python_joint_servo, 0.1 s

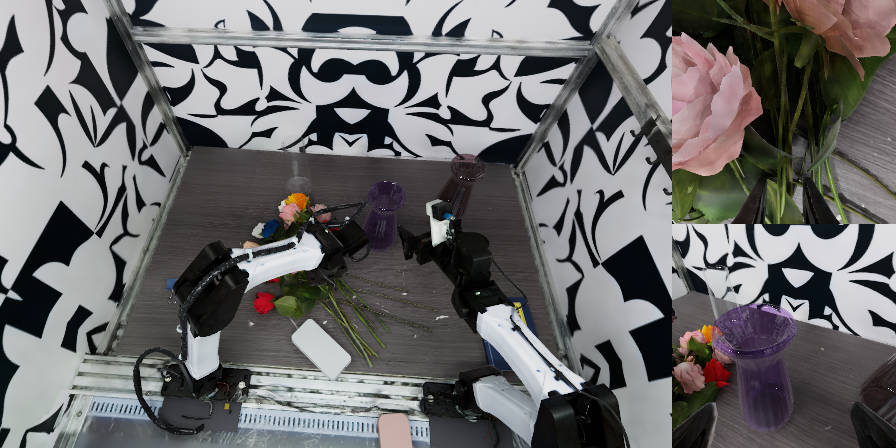R joints 16 61 32 14 -10 -3, 346 -173 217, 87 42 -27, 44 -90 1, 91. L joints -48 110 80 -53 -14 -72, 278 50 55, 23 9 -97, 42 -91 2, 23. Camera -121 -2 928, 54 3 -84, 6 -100 1
right.servo_j([0.280, 1.072, 0.558, 0.238, -0.170, -0.047])
right.gripper.move(0.091)
left.servo_j([-0.834, 1.925, 1.392, -0.921, -0.245, -1.261])
left.gripper.move(0.023)

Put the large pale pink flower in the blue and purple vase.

right.servo_j([0.143, 1.032, 0.655, -0.014, -0.390, -0.149])
left.servo_j([-0.831, 1.967, 1.402, -0.924, -0.243, -1.258])
left.gripper.move(0.022)
